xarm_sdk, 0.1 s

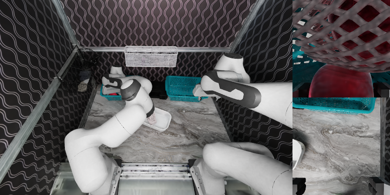R 329 -310 319, -2 -1 -100, -2 -100 1, 78. L 586 356 44, -26 24 -93, 52 -78 -35, 75. Camera -124 61 886, 63 0 -78, 0 -100 0
right.set_servo_cartesian([328.6, -309.9, 319.4, 179.5, 1.4, -1.3])
right.set_gripper_position(850)
left.set_servo_cartesian([586.4, 355.7, 43.9, -159.5, 4.5, 35.5])
left.set_gripper_position(823)

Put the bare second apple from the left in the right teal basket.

left.set_servo_cartesian([588.7, 353.3, 46.7, -159.7, 4.5, 35.5])
left.set_gripper_position(850)
